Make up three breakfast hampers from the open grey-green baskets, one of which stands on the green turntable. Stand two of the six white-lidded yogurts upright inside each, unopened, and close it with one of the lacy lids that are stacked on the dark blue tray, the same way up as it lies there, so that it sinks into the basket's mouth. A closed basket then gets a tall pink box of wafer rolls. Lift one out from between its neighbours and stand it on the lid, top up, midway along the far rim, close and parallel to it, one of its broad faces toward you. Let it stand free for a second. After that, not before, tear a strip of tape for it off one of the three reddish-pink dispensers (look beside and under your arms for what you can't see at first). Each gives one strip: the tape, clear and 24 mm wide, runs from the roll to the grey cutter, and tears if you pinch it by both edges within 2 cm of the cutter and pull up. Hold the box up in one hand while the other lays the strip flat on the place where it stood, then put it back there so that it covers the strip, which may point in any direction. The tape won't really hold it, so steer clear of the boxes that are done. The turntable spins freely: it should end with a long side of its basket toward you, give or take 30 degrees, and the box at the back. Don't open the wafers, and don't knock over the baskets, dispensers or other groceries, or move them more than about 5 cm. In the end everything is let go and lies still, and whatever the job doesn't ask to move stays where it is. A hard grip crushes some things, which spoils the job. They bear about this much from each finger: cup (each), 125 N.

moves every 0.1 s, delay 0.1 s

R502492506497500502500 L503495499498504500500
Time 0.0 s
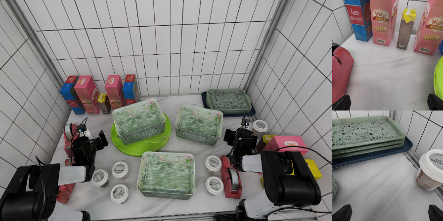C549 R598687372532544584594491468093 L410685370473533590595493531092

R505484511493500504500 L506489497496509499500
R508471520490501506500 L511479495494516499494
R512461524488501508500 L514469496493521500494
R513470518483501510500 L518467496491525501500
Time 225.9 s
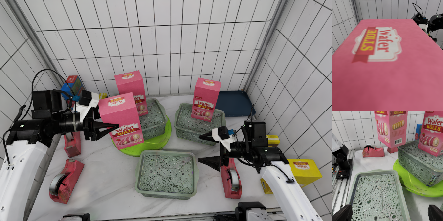C549 R536644333404523514514499599092 L464615339593523530530500405061

L528520495495510498490
L527520499496508499490
L529524500496508499490
L537530498495510500490
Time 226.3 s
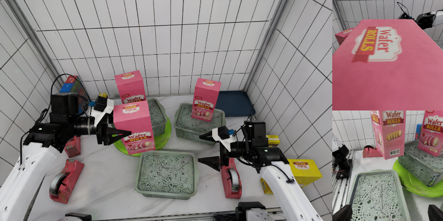C549 R536644333404523514514499599092 L474619335596522518519500402061

L528525500495508500490
L528525503496507500490
L530529503496508501490
L536535501495510501490
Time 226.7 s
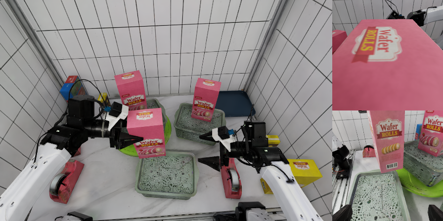C549 R536644333404523514514499599092 L484623333597521508508500400061

L535538501494510502490
L528537503495507501490
L522534503496505501490
L517529502496504501490
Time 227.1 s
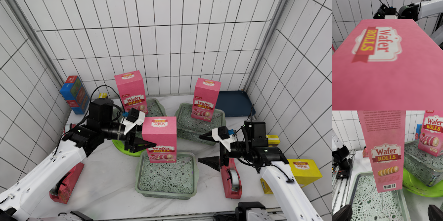C549 R536644333404523514514499599092 L494630332598521498498499400061

L512527504496503501490
L507527505496502502490
L505529504495502502490
L504529503495502502490
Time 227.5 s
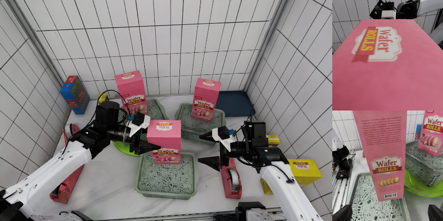C549 R536644333404523514514499599092 L497634332598521496496500400061

L504528503495502502490
L504528502495502502490
L503527502495502502490
L503525501494502502490
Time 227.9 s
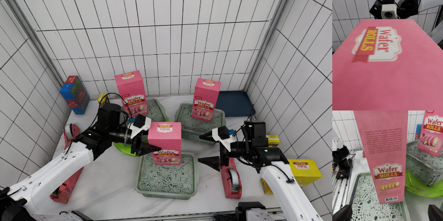C549 R536644333404523514514499599092 L498637332598521496496500400061

L503522502494502502490
L503520502494502502490
L502519501494502503490
L502519500494502503490
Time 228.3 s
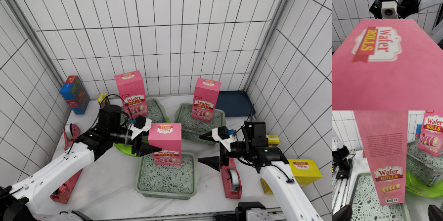C549 R536644333404523514514499599092 L498638332598520496496501400061

L502519500494502503490
L501517500494502503490
L500512498496501502490
L500505497
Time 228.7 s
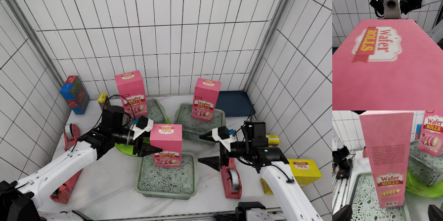C549 R536644333404523514514499599092 L498642333597522495496496400061

L500501497
L500498498
L500498498
L500498499
L500498499
L499498499
L499498499
L500498499
hold
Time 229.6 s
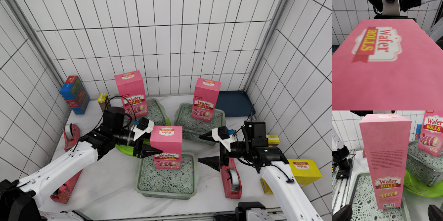C549 R536644333404523514514499599092 L499643332597523494495495400061

hold
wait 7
L500503501
L500506500
L500510500
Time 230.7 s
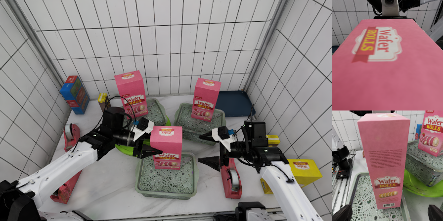C549 R536644333404523514514499599092 L498644332597523494495495400061

L500512500
L500510501
L500507502
L501503502501500499532
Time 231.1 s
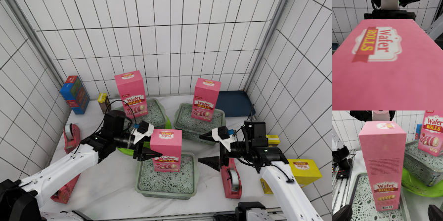C549 R536644333404523514514499599092 L498647331597523493495494400061

L501502502501500499532
L500502502500500500520
L500503502
L500503501
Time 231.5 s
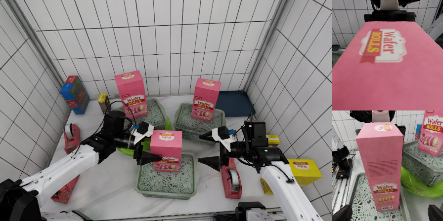C549 R536644333404523514514499599092 L498647332597522494495496400092

L500503501
L493503502
L486503503
L476502504
L467501504
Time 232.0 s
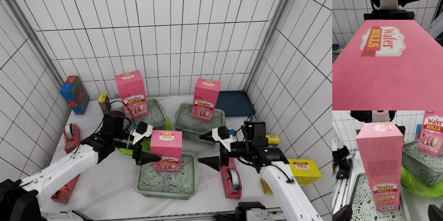C549 R536644333404523514514499599092 L496648332597522494494495400092

L462499503500500501500
L460496502501499501500
L459495504502496503500
L457498504501493505500
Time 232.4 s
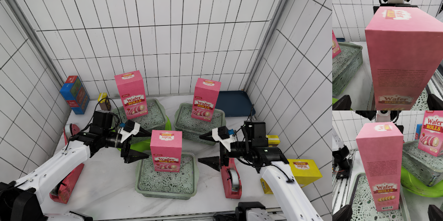C549 R536644333404523514514499599092 L484649335597524498499494400092

L460500504501491507500
L460501505500489508500
L459502507499488509500
L459503509499487511500
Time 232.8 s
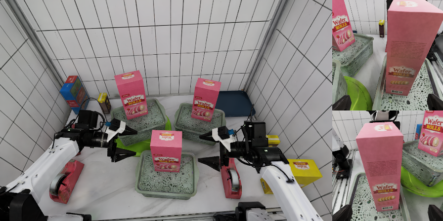C549 R536644333404523514514499599092 L471649338595529509511495401092

L458505510498486512500
L458508510497485513500
L462508508497486512500
L461508509497484513500
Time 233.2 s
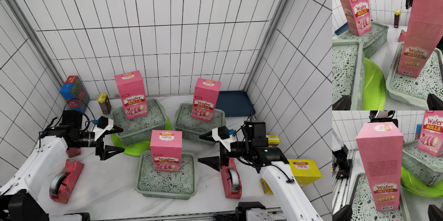C549 R536644333404523514514499599092 L457651342590537523527496404092

L459507510496483513500
L466505508496486511500
L464506509495484512495
L462508509493481513495
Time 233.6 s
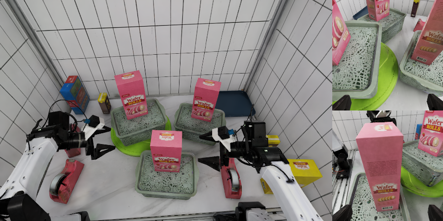C549 R536644333404523514514499599092 L446653345581546536542497409091

L457510511492477514500
L455509512491475514500
L456510512490475514493
L457511512489474513493
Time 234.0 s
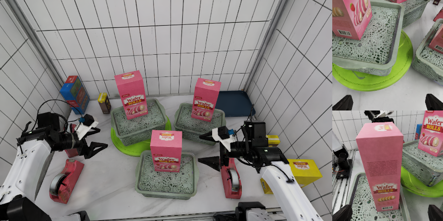C549 R536644333404523514514499599092 L434656346567557547559497420086

L458511512489473513500
L457510512489472512500
L457509512489472512493
L456509512489471511493
